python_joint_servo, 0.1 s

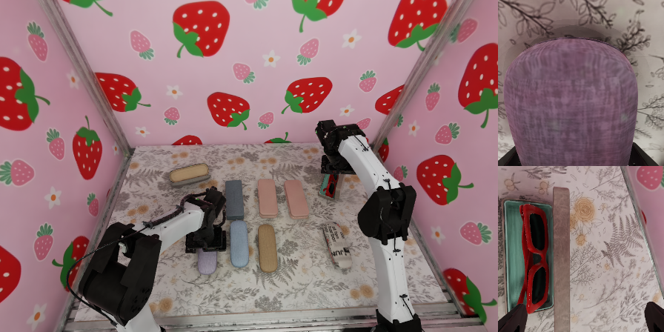R joints 11 140 139 -84 34 29, 494 -315 134, 17 -53 -83, -41 -81 42, 94. L joints -25 102 63 -51 0 -26, 268 183 22, -2 1 -100, 2 -100 -1, 80. Camera -43 74 805, 65 -4 -76, -4 -100 2
right.servo_j([0.186, 2.437, 2.428, -1.466, 0.591, 0.513])
right.gripper.move(0.094)
left.servo_j([-0.440, 1.787, 1.098, -0.893, -0.008, -0.452])
left.gripper.move(0.080)

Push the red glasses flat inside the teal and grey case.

right.gripper.move(0.095)
left.servo_j([-0.434, 1.784, 1.108, -0.901, 0.003, -0.450])
left.gripper.move(0.081)
